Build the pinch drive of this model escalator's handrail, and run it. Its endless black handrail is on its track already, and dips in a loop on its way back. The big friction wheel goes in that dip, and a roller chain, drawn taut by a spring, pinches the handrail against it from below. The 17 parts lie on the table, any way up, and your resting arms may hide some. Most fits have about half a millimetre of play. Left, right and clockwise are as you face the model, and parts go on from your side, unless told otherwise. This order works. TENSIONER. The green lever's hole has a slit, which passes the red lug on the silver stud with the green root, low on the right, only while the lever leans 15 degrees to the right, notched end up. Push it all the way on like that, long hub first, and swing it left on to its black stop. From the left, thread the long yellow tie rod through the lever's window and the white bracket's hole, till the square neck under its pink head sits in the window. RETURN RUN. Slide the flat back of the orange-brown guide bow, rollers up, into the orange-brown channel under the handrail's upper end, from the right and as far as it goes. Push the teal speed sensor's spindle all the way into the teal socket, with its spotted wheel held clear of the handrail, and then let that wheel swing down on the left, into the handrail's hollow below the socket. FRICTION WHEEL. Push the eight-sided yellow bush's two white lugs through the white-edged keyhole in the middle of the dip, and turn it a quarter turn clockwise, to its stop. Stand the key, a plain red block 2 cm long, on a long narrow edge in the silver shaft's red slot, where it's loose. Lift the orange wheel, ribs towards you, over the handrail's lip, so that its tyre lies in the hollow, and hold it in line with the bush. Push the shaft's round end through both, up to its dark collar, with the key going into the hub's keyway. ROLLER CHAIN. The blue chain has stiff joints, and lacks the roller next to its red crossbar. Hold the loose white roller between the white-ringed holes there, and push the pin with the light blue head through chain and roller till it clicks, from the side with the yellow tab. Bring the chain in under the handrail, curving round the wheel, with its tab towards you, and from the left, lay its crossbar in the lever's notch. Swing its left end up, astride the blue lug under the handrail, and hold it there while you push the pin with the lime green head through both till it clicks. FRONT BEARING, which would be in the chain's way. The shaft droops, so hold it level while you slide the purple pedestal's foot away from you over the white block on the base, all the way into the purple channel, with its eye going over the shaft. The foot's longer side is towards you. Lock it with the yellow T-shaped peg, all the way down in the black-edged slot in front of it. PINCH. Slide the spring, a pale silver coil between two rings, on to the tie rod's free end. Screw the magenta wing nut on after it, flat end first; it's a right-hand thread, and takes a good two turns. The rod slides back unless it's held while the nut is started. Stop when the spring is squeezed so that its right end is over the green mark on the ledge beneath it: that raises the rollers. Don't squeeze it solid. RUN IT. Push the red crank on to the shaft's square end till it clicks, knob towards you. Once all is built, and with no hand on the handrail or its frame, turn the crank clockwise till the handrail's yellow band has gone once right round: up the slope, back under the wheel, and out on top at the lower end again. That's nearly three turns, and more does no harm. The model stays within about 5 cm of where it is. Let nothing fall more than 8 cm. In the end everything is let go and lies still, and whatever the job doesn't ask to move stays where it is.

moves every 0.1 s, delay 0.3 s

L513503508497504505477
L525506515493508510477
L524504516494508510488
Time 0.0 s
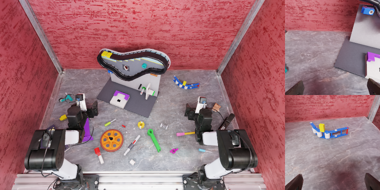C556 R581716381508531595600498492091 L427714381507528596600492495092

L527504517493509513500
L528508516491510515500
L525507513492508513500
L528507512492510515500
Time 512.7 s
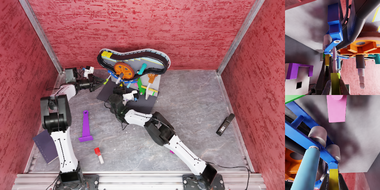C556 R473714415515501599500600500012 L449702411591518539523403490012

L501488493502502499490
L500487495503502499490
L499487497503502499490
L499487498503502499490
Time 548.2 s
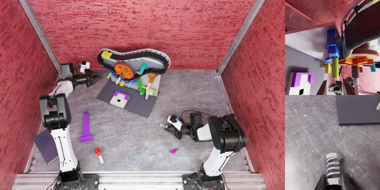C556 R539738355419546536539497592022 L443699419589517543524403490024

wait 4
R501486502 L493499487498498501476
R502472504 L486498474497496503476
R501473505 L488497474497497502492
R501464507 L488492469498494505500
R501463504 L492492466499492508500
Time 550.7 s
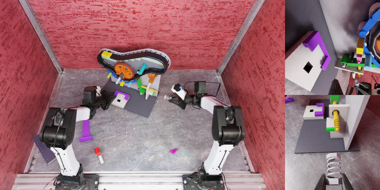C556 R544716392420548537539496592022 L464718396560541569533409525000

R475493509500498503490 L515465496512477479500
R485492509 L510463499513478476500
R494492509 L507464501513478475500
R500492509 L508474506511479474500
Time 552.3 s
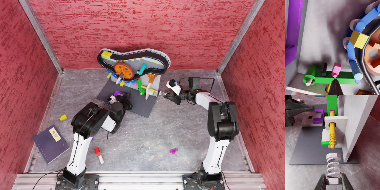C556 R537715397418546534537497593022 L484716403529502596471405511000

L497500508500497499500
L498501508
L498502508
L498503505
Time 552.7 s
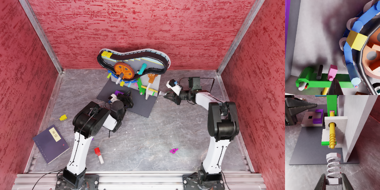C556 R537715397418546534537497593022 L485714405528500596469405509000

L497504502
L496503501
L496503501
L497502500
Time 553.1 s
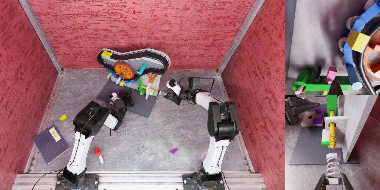C556 R537715397418546534537497593022 L486714407528499596469405508000

L497502500
L498501500
hold
hold
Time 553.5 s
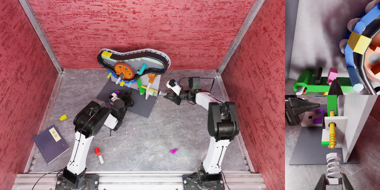C556 R537715397418546534537497593022 L485715407527500596469405509000

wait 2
L501500502
L501501504
L501500507501501499500
L501499509
L502497511
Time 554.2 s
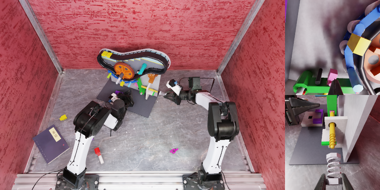C556 R537715397418546534537497593022 L485715407526500597468406509000

L503496512
L504495513
L504497513
L504499514
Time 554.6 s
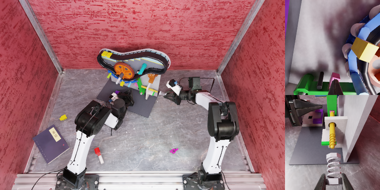C556 R537715397418546534537497593022 L485716409525500597468406508000

L504500514
L503500510
L504499507
L504499507
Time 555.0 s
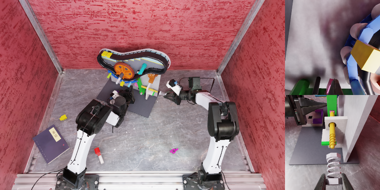C556 R537715397418546534537497593022 L486715413525499597467406507000

L507498506
L509498503
L509499501
L508499500
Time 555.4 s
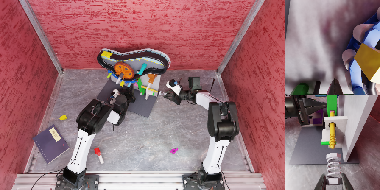C556 R537715397418546534537497593022 L487715416525499597467406508000

L508498500
L508498499
L507497499
L507497500
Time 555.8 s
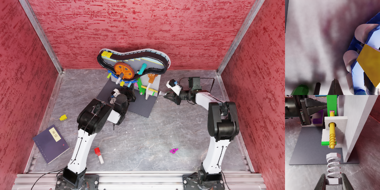C556 R537715397418546534537497593022 L487716416525500597468406508000

L506497500
L506497500
L506497500
L505498500
L503499500
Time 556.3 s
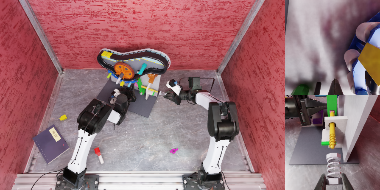C556 R537715397418546534537497593022 L488716416525500597468406508000

L502499499
L502499499
R499499500 L502499499
R497499500 L502499499
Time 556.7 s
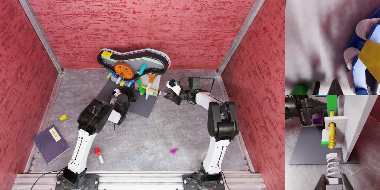C556 R537715397418546534537498593022 L489715416525499597467406508000

R496498500 L502499499
R494498500501499500490 L502499499
R493498501
R493498502
R494499502
R495500502
R495501502
R495501502
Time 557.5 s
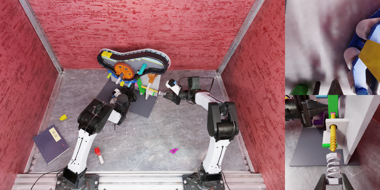C556 R536714397418545534537497593022 L489715416525499597467406508000

R495502503
R495502503
R495503502
R496503502
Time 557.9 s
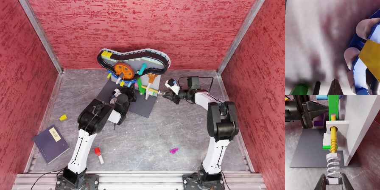C556 R535713397417545534536497593022 L489715416525499597467406508000

R496503503
R496503503
R496503503
R495503503
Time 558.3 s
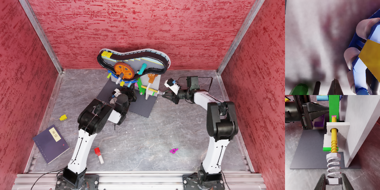C556 R534713398417545533536497593022 L489715416525499597467406508000

R496503503
R496503504
R496503504
R496503504
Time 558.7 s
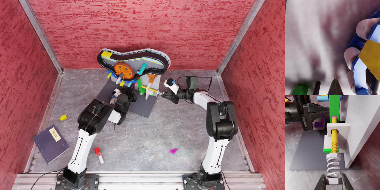C556 R534713398417545533536497593022 L489715416525499597467406508000

R496503504
R495503504
R494503504
R493503504
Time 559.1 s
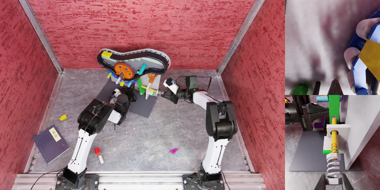C556 R533713398417545533536497593022 L489715416525499597467406508000

R492503504
R491502505
R491502505
R490502505
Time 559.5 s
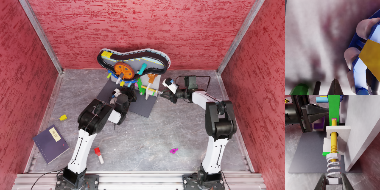C556 R531713399417545533536497593022 L489715416525499597468406508000

R491502505
R492503505
R493503504
R494502504
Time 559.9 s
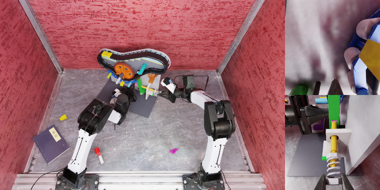C556 R530713400417545533536497593022 L489715416525499597468406508000

R494502504
R494502503
R495502503
R495502503
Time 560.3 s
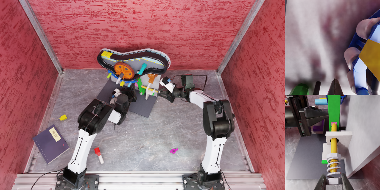C556 R528714400417545533536497593022 L489715416525499597468406508000

R495502503
R494502503
R494503503
R494503503
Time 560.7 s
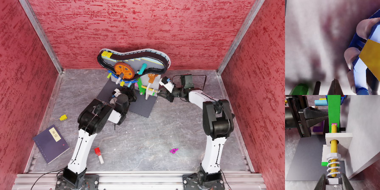C556 R527713401417545533536498593022 L489715416525499597468406508000

R495502503
R495502503
R495502503
R495502503
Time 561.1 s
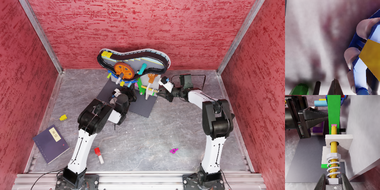C556 R526714401417545533536497593022 L489715416525499597468406508000

R495502503
R494502503
R494502503
R494502503
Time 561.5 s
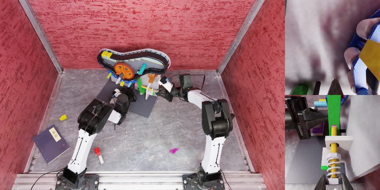C556 R525713401417545533536497593022 L489715416525499597468406508000

R494502503
R493502503
R493502503
R493502504
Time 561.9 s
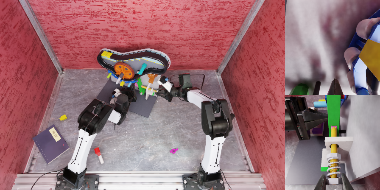C556 R525714402417545533536498593022 L489715416525499597468406508000

R493502503
R494502503
R495502502
R496502502
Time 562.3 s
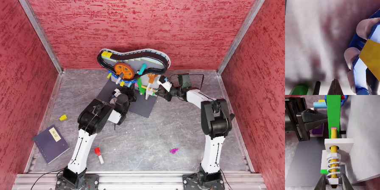C556 R524714402417545533536498593022 L489715416525499597468406508000

R496502502
R496502502
R497502502
R498501501
hold
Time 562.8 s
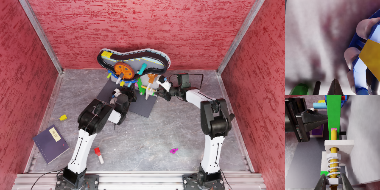C556 R523714402417545534536498593022 L489715416525499597468406508000

hold
hold
R501501500500500501514
R501501500500500501511
